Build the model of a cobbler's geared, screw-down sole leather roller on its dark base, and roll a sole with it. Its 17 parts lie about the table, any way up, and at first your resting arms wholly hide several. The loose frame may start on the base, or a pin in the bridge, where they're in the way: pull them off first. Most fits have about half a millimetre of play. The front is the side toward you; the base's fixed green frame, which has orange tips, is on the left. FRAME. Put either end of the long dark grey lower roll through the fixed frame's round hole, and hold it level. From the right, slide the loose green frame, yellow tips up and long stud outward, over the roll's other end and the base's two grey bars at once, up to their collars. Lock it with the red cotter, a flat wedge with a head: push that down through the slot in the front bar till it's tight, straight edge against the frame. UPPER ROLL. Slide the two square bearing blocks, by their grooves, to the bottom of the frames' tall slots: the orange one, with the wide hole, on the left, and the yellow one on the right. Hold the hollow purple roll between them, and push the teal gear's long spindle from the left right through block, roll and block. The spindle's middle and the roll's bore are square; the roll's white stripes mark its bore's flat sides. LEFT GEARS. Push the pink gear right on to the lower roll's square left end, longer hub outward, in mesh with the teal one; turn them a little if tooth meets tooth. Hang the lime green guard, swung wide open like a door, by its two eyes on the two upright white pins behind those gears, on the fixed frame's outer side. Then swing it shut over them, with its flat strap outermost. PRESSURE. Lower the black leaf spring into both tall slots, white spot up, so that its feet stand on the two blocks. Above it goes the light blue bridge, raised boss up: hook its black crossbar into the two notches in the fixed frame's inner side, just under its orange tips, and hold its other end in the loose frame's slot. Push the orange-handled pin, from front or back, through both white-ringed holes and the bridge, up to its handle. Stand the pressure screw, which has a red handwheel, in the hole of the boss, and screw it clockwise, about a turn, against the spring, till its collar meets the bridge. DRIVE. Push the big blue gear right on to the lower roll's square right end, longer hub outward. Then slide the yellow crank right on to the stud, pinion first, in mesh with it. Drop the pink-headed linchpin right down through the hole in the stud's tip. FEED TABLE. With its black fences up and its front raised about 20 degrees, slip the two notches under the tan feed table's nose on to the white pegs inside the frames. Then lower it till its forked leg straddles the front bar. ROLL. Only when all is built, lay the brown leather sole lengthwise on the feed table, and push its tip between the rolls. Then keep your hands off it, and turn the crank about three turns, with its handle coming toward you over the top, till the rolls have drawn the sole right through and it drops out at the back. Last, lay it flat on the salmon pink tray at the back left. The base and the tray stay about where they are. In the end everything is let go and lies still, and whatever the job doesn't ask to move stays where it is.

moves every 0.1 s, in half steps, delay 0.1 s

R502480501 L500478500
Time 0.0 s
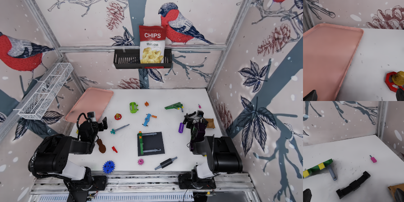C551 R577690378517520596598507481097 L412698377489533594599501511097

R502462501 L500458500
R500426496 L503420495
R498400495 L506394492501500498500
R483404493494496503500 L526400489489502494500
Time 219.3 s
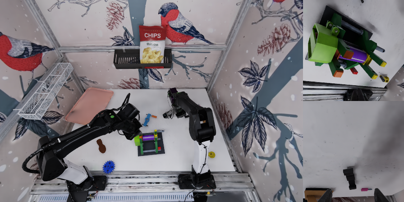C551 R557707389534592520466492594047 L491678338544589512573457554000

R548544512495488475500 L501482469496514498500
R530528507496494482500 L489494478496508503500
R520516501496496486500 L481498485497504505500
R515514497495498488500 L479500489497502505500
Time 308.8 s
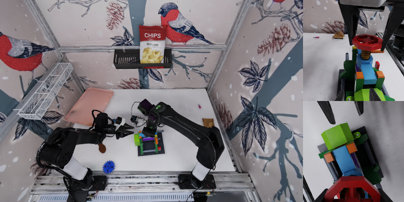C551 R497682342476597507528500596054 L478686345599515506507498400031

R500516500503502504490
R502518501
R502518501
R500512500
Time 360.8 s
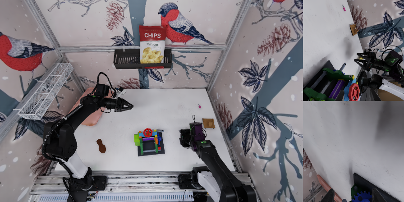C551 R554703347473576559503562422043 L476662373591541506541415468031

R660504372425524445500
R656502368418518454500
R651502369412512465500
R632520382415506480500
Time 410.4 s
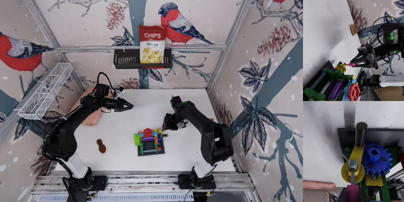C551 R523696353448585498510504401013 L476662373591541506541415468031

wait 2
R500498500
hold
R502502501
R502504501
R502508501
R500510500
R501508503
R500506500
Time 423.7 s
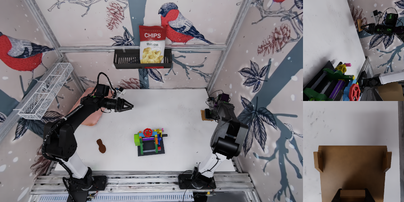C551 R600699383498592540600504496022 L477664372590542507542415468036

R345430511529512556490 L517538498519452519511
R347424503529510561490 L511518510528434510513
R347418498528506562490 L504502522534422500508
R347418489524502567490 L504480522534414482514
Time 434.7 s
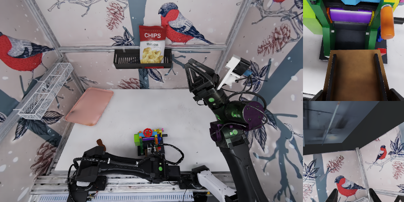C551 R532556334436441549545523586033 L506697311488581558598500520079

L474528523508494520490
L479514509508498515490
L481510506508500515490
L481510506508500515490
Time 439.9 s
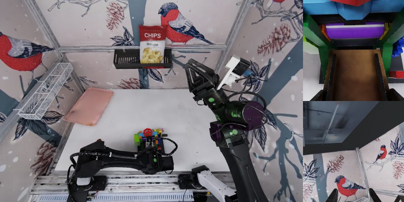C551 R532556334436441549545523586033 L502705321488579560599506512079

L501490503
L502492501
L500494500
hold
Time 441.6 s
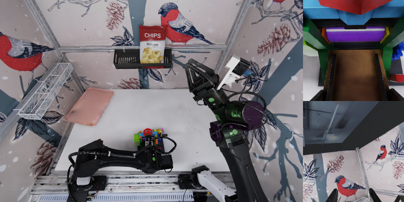C551 R532556334436441549545523586033 L502704323489579561599504512079

L498506517
L499506515
L499506511
L500506504
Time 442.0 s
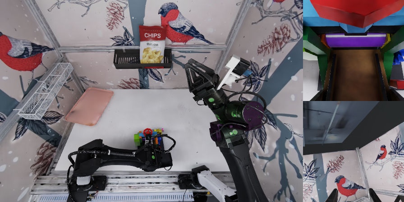C551 R532556334436441549545523586033 L502704324490579561599504512079

L500506504
L500506504
L500506504
L500504504
L500504504
L502508501510500503490
L503512499518498505490
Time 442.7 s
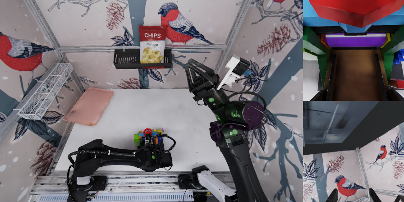C551 R532556334436441549545523586033 L502705324489579561599504512079

L501516498527498505490
L500520500536498505490
L500522500540498505490
L501522503540496505490
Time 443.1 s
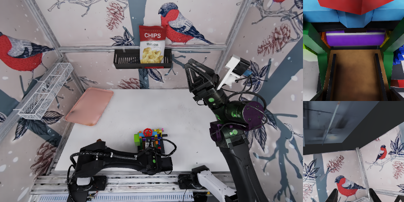C551 R532556334436441549545523586033 L502706324489572568599504512079

L501520503540496505490
L501520503540496505490
L500520504538498504490
L500518504536498505490
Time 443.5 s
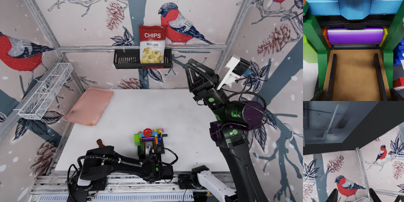C551 R532556334436441549545523586033 L502708324487559580599504513079

L500514504526498502490
L501510503517500502490
L501510503512500504490
L501512503512500504490
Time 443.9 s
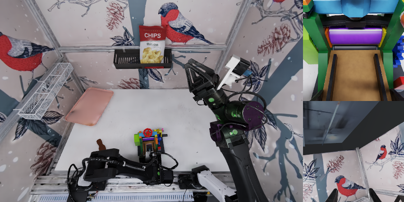C551 R532556334436441549545523586033 L502708323487552584599503514079

L501512503512500504490
L499512502511500506490
L501510503509500505490
L501510503504500505490
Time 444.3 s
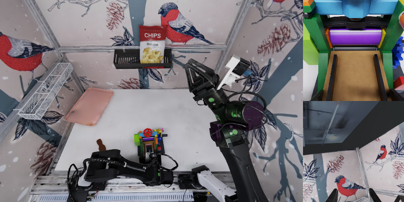C551 R532556334436441549545523586033 L502708324487549586599502514079

L501512503
L501512503
L499506502501500503514
L500500500500500500514
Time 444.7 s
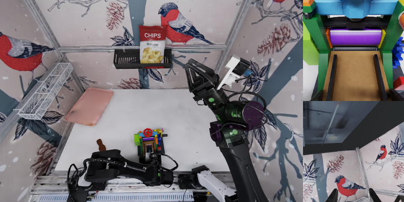C551 R532556334436441549545523586033 L502708324487549586599502514079

L500500500500500500513
L496502498
L496498486
L498492474
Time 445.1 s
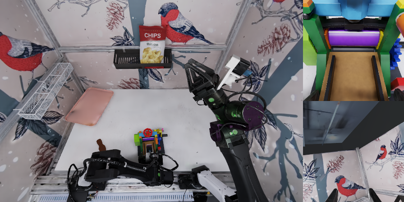C551 R532556334436441549545523586033 L502708324488548587599501514091

L500486462
L502480454
L507468447496498503500
L508458446496498503500
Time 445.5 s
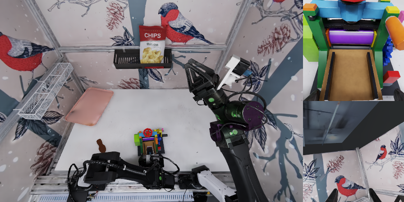C551 R532556334436441549545523586033 L504705319489548587599498513091

L528424456494498494500
L538396466491498486500
L535372489488496485495
L526356502484494483495
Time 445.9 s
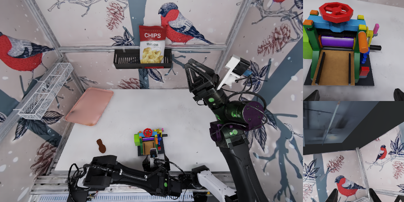C551 R532556334436441549545523586033 L513692314495548587599488512090

L486370547476486494493
L456386588467480503500
L420424618458476516494
L405456624449478523500
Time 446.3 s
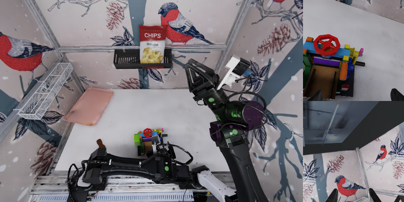C551 R532556334436441549545523586033 L515672324493555583595479522083

L395484612444484525495
L395498601441488521500
L392504590439492513495
L391504583440494507500
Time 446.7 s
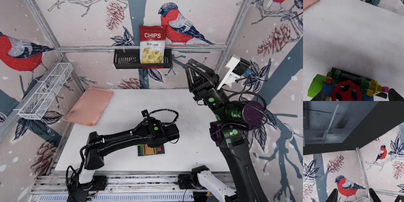C551 R532556334436441549545523586033 L498669349474569567591494541077

L387502573440496498494
L387502569441498492500
L383500558445502484495
L383496554448504479500
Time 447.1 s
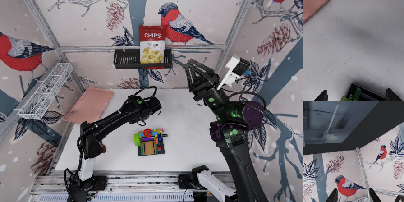C551 R532556334436441549545523586033 L476672367466583544586508551070

L383494542453506473495
L383490538459508467500
L381492528463510462495
L382488522468512458500
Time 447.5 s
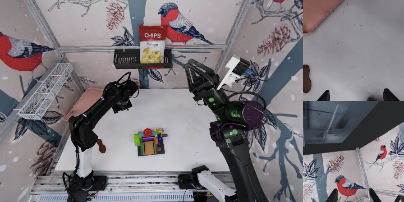C551 R532556334436441549545523586033 L451673379470593523582513555065

L383486511474514455500
L385486503481514451500
L387500488484514449500
L389508475489514449500
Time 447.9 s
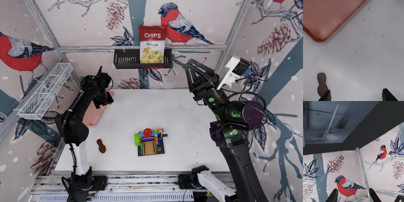C551 R532556334436441549545523586033 L424675384485598509582507557063

L413536450484514449500
L436560437482514448500
L487586421474514455500
L525596414469512461500
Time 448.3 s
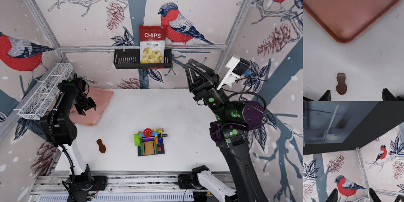C551 R532556334436441549545523586033 L402685374504600494581501559063

L551594407468510467500
L556588403469504472500
L552574410475502478500
L548566421481500481500
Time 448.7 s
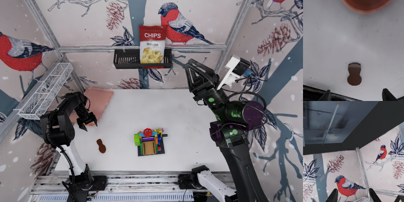C551 R532556334436441549545523586033 L405704355515594469583506556063

L544552455493498483500
L540546480503498486500
L533524502508496489500
L528506510508496489500
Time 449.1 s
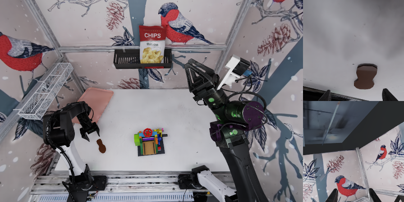C551 R532556334436441549545523586033 L408715344517590460584509554063

L526492511508496489500
L526488507504496488500
L526486502504496488500
L527486501502496488500
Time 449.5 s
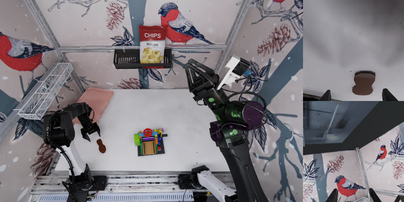C551 R532556334436441549545523586033 L409716346516591462584507554063

L524486501501496489500
L517490498500496491500
L511492497498496495500
L505494496
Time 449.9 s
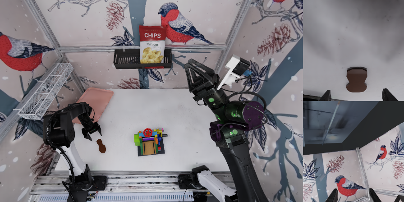C551 R532556334436441549545523586033 L411715346521591464583503555063

L501496494
L500498496
hold
hold
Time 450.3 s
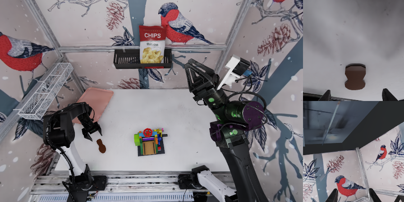C551 R532556334436441549545523586033 L412715346522590464583502556063

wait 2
L502512496500502500490
L505522496500502500490
L506528494500502500494
L506526501
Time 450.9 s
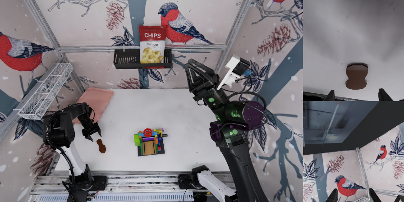C551 R532556334436441549545523586033 L412716344523590462583503556053

L504526505
L503526506
L504528505
L504530505
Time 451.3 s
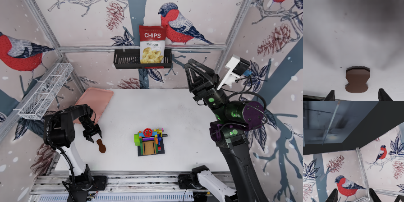C551 R532556334436441549545523586033 L413718343522590462583503556053

L504530505
L503524506
L501520507
L501516507
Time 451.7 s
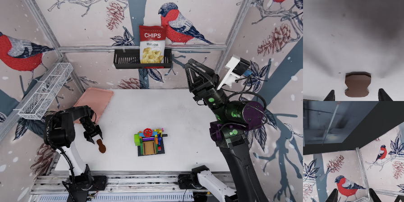C551 R532556334436441549545523586033 L414720343522590462583503556053

L502516505
L502514505
L502514505
L501512503
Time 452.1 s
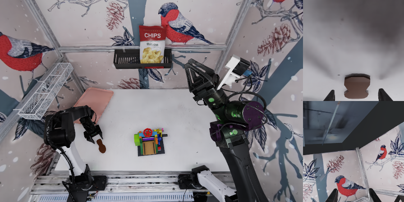C551 R532556334436441549545523586033 L414720343522590463583503556053

L502512501
L501510498
L501506498
hold
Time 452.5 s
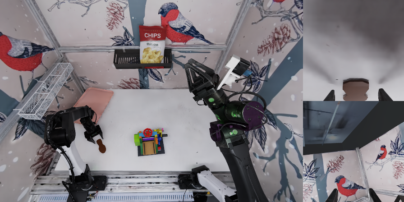C551 R532556334436441549545523586033 L414722344522591464583502556053

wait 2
L501504498
L501508498
L501510498
L501512498
